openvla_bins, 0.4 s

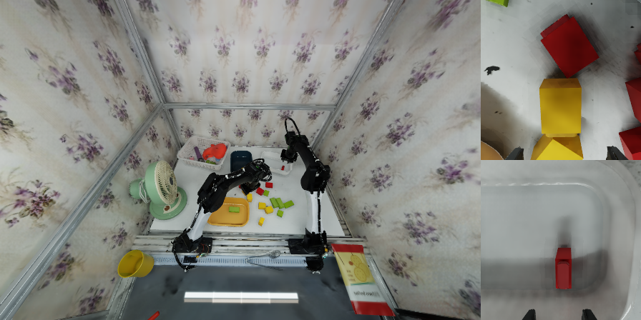R 321 10 991, 2 49 87, 94 29 -19, 26. L 50 187 882, -13 52 85, 82 -42 38, 51. Camera 854, 2 -66 -75

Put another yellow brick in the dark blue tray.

128 128 128 128 128 128 78 128 128 128 129 129 128 142
